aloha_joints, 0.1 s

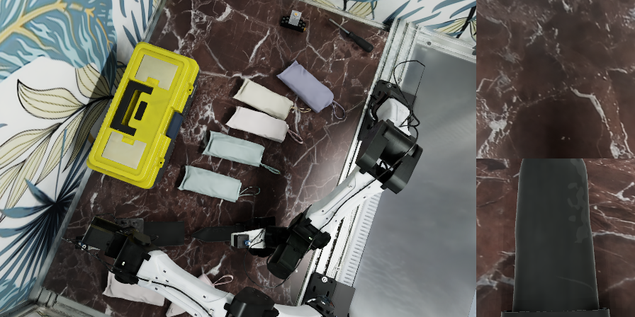R joints 72 132 88 -11 37 38, 258 174 20, 71 26 -66, 37 -93 3, 52. L joints -5 136 121 -52 -11 -25, 555 284 74, 39 15 -91, 37 -93 1, 55. Camera 312 72 909, 4 -11 -99, -94 -35 0
[-0.095, 2.370, 2.119, -0.914, -0.185, -0.439, 0.58, 1.261, 2.300, 1.533, -0.193, 0.648, 0.655, 0.56]

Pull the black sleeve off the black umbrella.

[-0.086, 2.429, 2.141, -0.925, -0.178, -0.434, 0.15, 1.271, 2.259, 1.523, -0.203, 0.666, 0.665, 0.13]
